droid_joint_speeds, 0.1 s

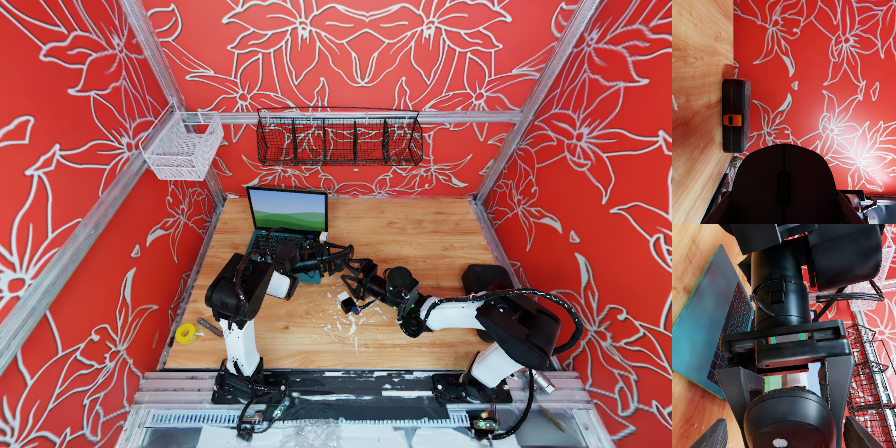R joints 49 93 33 55 -7 -81, 278 41 169, 57 82 -10, 20 -1 98, 67. L joints -17 109 39 76 62 -99, 331 40 165, 18 -98 3, 7 5 100, 58. Camera -137 67 870, 65 0 -76, 0 -100 0

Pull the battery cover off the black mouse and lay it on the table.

[0.00, 0.09, 0.09, 0.00, 0.00, 0.00, 0.32, 0.00, 0.00, 0.00, 0.00, 0.00, 0.00, 0.82]
